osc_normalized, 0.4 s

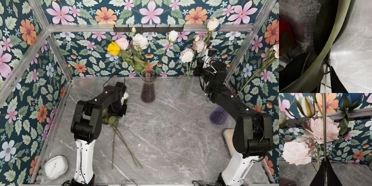R 581 -258 301, 99 13 -7, 12 -98 -12, 4. L 408 190 21, 4 -1 -100, -12 -99 0, 20. Camera -119 61 886, 63 0 -77, 0 -100 0

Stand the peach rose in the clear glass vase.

[0.006, -0.026, -0.137, 0.068, 0.004, -0.003, 1.00, 0.003, 0.011, 0.002, 0.004, 0.001, 0.000, 0.58]
